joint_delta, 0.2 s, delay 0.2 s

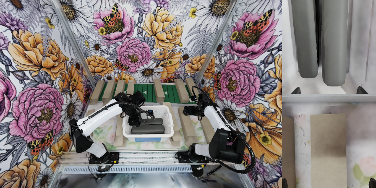R joints -13 73 52 -46 -11 -8, 285 -334 114, 43 10 -90, -1 -99 -12, 94. L joints -49 85 86 -78 9 39, 170 63 207, 3 -26 -97, -100 0 -3, 67. Camera -176 30 853, 67 2 -74, 0 -100 -3

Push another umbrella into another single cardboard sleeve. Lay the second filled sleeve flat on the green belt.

R500500500500500500501 L499497497477504492499
